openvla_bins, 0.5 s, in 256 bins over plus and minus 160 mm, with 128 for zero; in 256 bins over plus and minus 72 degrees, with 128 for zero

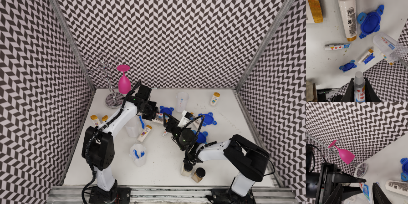R 78 75 822, -42 -73 53, 53 28 80, 43. L 25 71 870, 54 30 78, 28 -95 17, 16. Camera 887, -2 -63 -78

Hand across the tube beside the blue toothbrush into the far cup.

128 128 128 127 128 128 76 128 128 128 128 128 128 34
